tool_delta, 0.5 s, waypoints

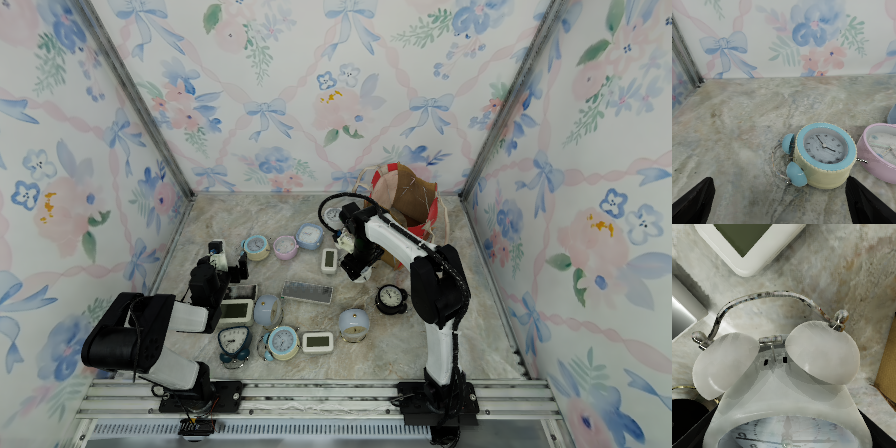R 80 791 455, 0 100 -1, 71 1 71, 78. L -338 779 497, -2 27 96, 100 4 1, 92. Camera 884, 0 78 63, 100 0 0

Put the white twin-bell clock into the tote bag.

R505532360488528504458 L500500500
